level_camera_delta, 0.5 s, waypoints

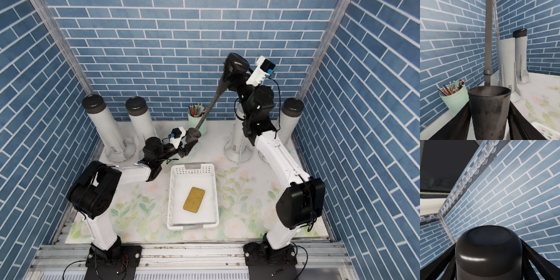R 99 344 623, -25 -42 87, 74 49 45, 86. L -76 658 559, 79 -3 61, 61 17 -77, 56. Camera 881, 1 77 64, 100 -1 0

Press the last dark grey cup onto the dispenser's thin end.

R500500500500500500459 L521456510502499501460
